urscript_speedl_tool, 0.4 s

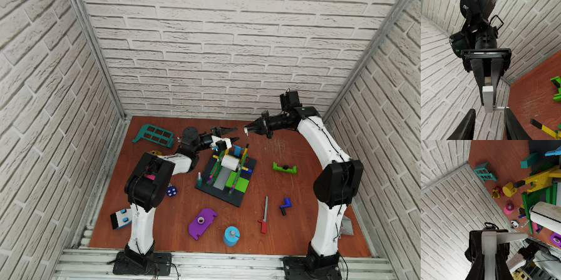R 176 644 564, -87 48 14, 32 75 -57, 14. L 121 643 531, 96 -15 24, 27 77 -57, 33. Camera 905, 3 79 61, 100 -4 0

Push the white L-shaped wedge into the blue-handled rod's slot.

speedl(in_tool([0.000, 0.000, 0.000, 0.00, 0.00, 0.00]), a=5) # right
rq_move(255) # right
speedl(in_tool([0.003, -0.010, 0.038, 0.02, 0.00, -0.01]), a=5) # left
rq_move(165) # left
